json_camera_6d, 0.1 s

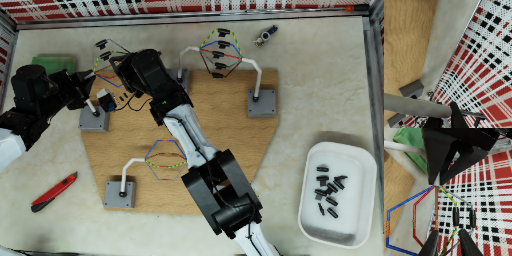R -191 -160 870, -73 -41 55, -27 -56 -78, 25. L -272 -139 905, 44 -55 71, -39 -83 -40, 10. Camera 942, -14 -26 -95
{"right": {"position": [-0.191, -0.160, 0.870], "rotation": [-0.629, 0.716, -0.302, -0.267, -0.564, -0.781], "gripper": 0.025}, "left": {"position": [-0.272, -0.139, 0.905], "rotation": [-0.809, 0.095, 0.580, -0.387, -0.829, -0.404], "gripper": 0.010}}

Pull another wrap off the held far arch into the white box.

{"right": {"position": [-0.198, -0.164, 0.860], "rotation": [-0.616, 0.734, -0.285, -0.254, -0.527, -0.811], "gripper": 0.025}, "left": {"position": [-0.272, -0.139, 0.905], "rotation": [-0.810, 0.094, 0.579, -0.386, -0.829, -0.405], "gripper": 0.000}}
